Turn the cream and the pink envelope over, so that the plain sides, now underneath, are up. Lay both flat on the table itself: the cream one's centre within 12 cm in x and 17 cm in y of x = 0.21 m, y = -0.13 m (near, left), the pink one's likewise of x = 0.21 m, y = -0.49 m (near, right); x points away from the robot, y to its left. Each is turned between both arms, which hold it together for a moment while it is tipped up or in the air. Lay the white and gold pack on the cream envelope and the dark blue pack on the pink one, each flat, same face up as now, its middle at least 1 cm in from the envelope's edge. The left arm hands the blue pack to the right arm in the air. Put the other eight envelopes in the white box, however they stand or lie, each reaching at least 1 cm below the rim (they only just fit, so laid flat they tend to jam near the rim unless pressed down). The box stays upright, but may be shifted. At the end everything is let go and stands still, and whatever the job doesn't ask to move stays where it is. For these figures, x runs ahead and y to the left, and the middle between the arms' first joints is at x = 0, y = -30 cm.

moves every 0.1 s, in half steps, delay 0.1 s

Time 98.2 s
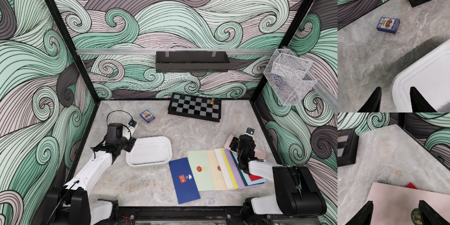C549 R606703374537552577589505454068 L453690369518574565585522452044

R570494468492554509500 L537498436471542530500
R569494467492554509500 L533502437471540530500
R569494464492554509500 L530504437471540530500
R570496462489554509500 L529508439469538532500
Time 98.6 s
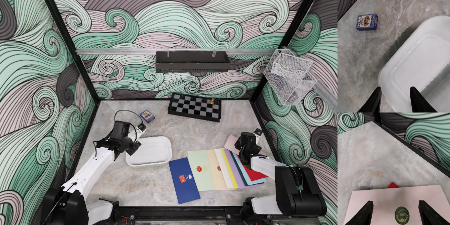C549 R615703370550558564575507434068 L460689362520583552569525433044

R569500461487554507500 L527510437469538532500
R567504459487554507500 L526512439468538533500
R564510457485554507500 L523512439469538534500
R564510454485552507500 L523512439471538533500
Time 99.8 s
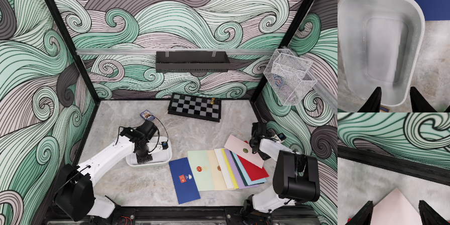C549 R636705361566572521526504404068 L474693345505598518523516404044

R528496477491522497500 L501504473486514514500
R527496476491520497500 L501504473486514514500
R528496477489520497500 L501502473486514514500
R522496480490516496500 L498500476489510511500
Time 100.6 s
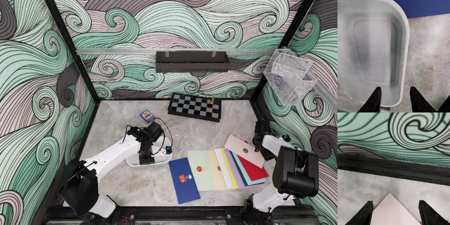C549 R639705359566574513517502401068 L476695342500599513514513402044

R513494487494506494500 L491496486494502506500
R510494490494506494500 L494496489493502504500
R507496493496504496500 L496496493
R504498496 L499498496
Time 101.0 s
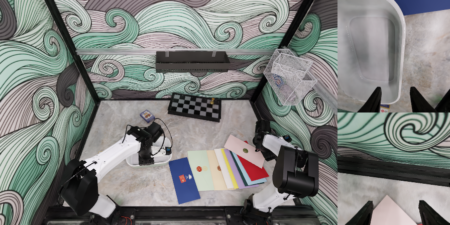C549 R640704357568573509514500401068 L475694341498599511513511401044

L499502496
hold
hold
hold
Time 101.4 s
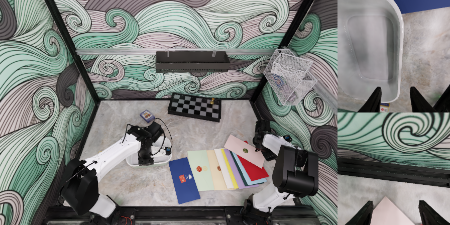C549 R641704357568573509513499401068 L475694341497600509512510401044

hold
L508530500
L517560500
L518564498501502499500
L514568500
L511560508507498496500
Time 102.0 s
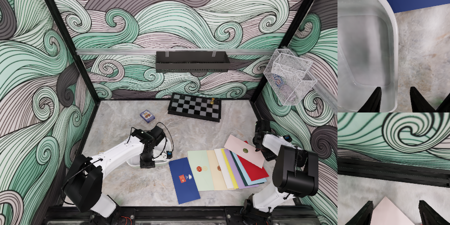C549 R641704357568573508513499401068 L476702339496600507510508401044

L509544508506496494500
L509528508504496496500
L509512508504496496460
L504506504503496497460
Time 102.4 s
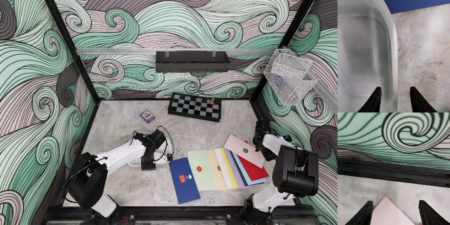C549 R641704357568573508513499401068 L477707340497600509510509401022

L501508501501496499478
L500508500501498499495
L500508500
L500506497
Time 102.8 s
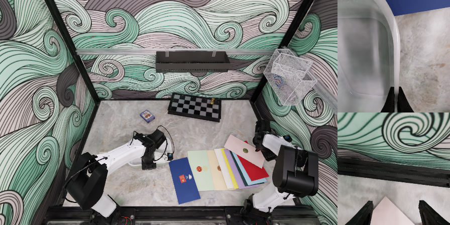C549 R641704357568573508513499401068 L477707341498599510511510401004

L499490496
L499472496
L473472510500504500496
L447474526500510500496
L444476529501510499496
L434476533503514500496
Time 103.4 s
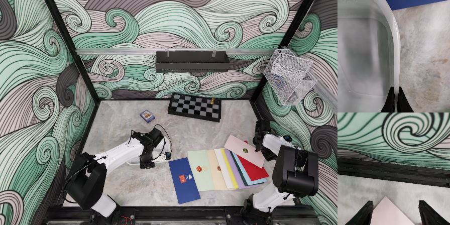C549 R641704357568573508513499401068 L473706342498600508511509401004

L433476532504522499496
L442478528504522499496
L435478532504522499496
L434480533504526499496
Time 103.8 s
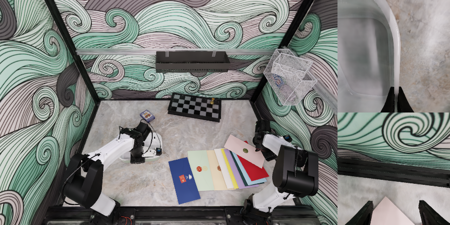C549 R641704357568572509513499401068 L462706348498600508506508400004

L445480530504524499496
L438480538504524499496
L440480542506526497496
L448480542506522497496
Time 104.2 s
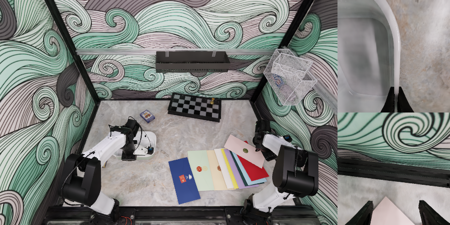C549 R641704357568572509513499401068 L451706352499600507498507400004

L468488530507518498496
L492494520506516497496
L503500517506512497496
L503506514504508499496
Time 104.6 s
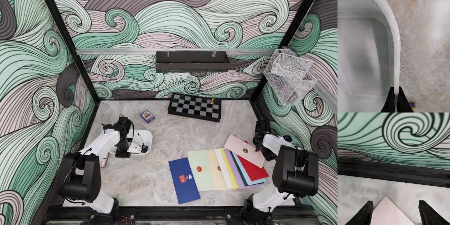C549 R641704357568572509513499401068 L447706354500600508493508401004

L504510510504506499496
L501510504
L500508500501504499540
L500508500499504499540
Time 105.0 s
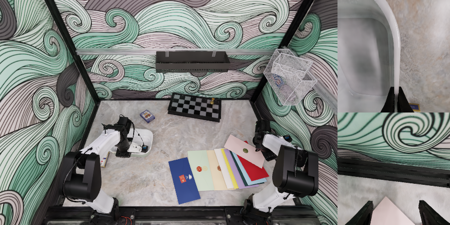C549 R641704357568573509513499401068 L447707356500599510493510401017

L501504499499504499534
L501498501499502499509
hold
L500496500
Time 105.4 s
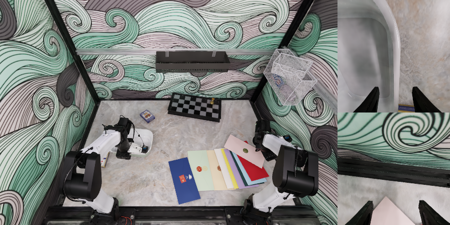C549 R641704357568573509513499401068 L447708356500600510492510401051

hold
L501496499
L501466499
L500436500
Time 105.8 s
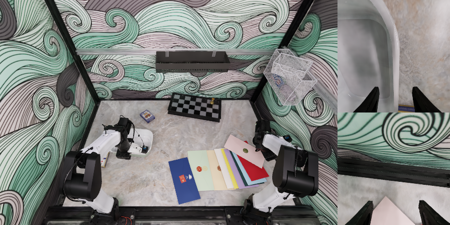C549 R641704357568573509513499401068 L447708355500600509491509401051

L500430500
L515426484499498504500
L531428463493496510500
L531438463495494511500
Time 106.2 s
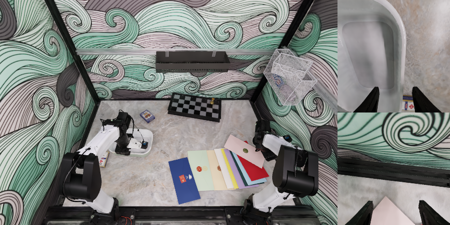C549 R641704357568573509513499401068 L449699357500600509491509401051

L538466456496490513500
L539496449496484516500
L552510444496484518500
L533510457497486514500
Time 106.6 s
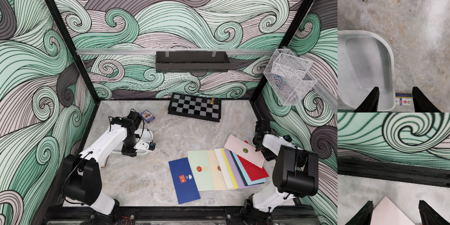C549 R641704357568573509513499401068 L460695350495600506489505401051

L528512460500482514500
L531518460499480516500
L549524450499482518500
L536520463499486516500
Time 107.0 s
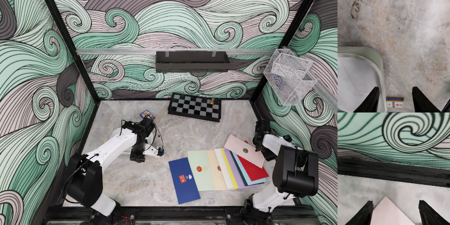C549 R641704357568573509513499401068 L467697345491599505491504400051

L531524463499482516500
L532524461497480517500
L547528454497482520500
L533520466499486516500
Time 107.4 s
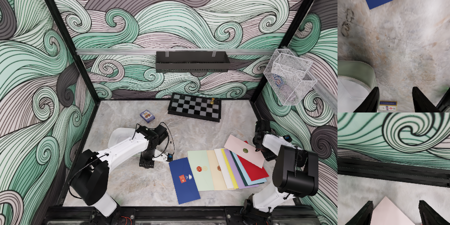C549 R641704357568573509513499401068 L476701339485599503494502400051

L534514471502484513500
L541508473504482513500
L556514465502484516500
L542512471502488513500
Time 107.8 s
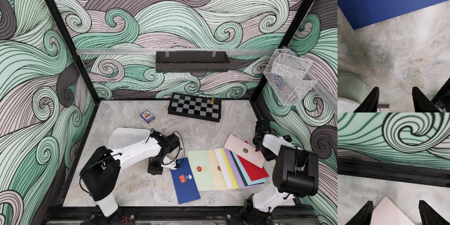C549 R641704357568573509513499401068 L487705332479598500497499400051

L536512471502486513500
L541512467502484513500
L556516460500484514500
L541514464499488513500
